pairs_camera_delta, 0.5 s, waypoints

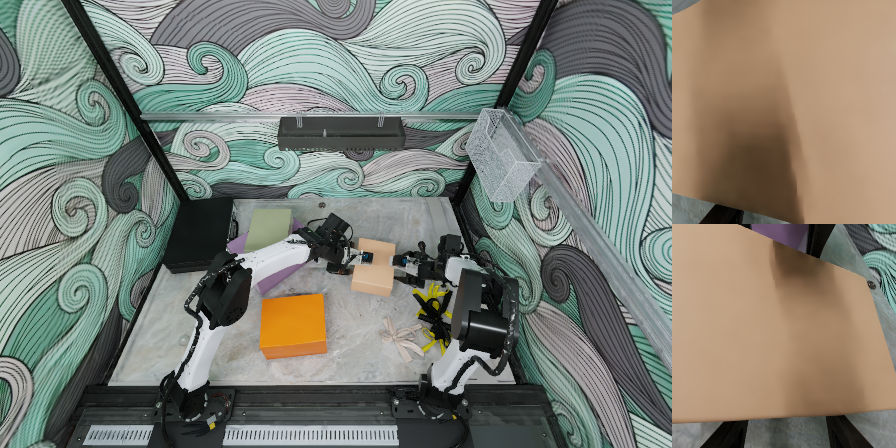R 195 144 925, -71 7 71, 20 -94 29, 57. L 52 128 941, 54 36 76, -19 93 -31, 56. Camera 882, 0 -65 -76

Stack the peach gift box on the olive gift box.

R: position x=-136 y=-132 z=-103 rotation rx=-0.2 ry=-5.5 rz=-4.6 grip=-1 | L: position x=-122 y=-119 z=-112 rotation rx=+0.5 ry=-1.9 rz=-5.2 grip=-1
